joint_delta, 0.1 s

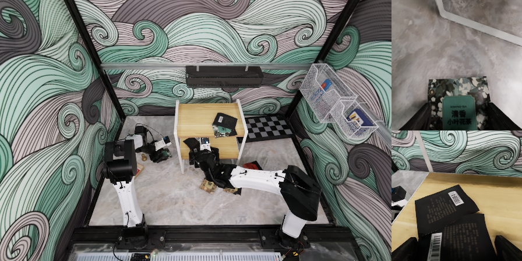R joints 58 103 65 6 40 25, 346 46 177, 89 21 -39, 21 -98 -6, 93. L joints 7 122 78 -34 33 70, 428 262 14, 24 -53 -82, -92 -40 -1, 67. Camera -131 74 890, 64 0 -76, 0 -100 0

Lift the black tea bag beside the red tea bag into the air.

R512511509481497514501 L498499499492488500495
